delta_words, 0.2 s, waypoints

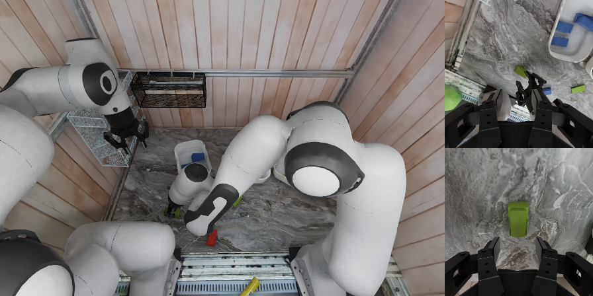R -219 801 331, -43 90 4, -10 0 -100, 48. L -292 514 421, 9 98 -17, 87 0 50, 40. Camera 879, 0 77 63, 100 0 0

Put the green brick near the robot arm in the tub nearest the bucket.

R right 1 down 21 tipaway 0 open 1 L right 0 tipaway 0 close 1
